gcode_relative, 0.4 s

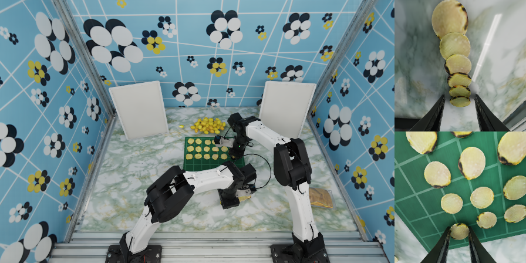R 422 -110 22, 2 12 -99, 94 -35 -2, 31. L 200 -54 13, -1 -2 -100, -98 -21 1, 51. Camera -114 62 882, 62 1 -78, 0 -100 -1

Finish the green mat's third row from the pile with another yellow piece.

T1 G91 G1 X-0.2 Y0.1 Z-0.2 A0.0 B0.0 C0.0 S21.1
T2 G91 G1 X0.0 Y-0.2 Z-0.1 A0.3 B-0.1 C0.0 S51.2
